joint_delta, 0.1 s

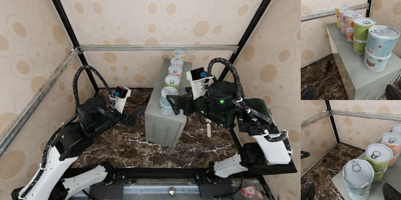R joints 71 82 128 -68 37 20, 195 -47 528, 79 52 -32, 52 -85 -11, 92. L joints -44 50 83 -47 -4 -1, 199 131 458, 74 -62 -25, -64 -77 0, 92. Camera -127 69 872, 65 -2 -76, -1 -100 1

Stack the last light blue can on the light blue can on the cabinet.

R563440383583620466501 L500500500500500500501
